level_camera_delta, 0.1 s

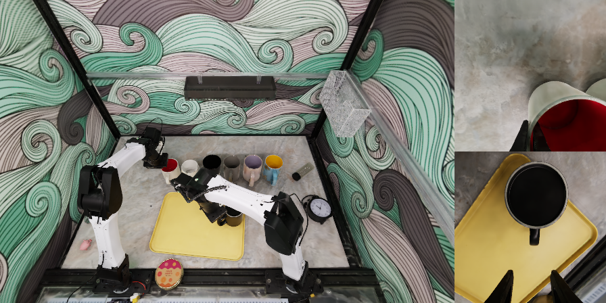R -42 750 334, 16 98 12, 58 1 -81, 40. L -315 814 600, 1 95 32, 100 -1 -1, 7. Camera 898, 0 76 65, 100 0 0

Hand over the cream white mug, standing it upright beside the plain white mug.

R504502497499500497501 L499498498499500501493
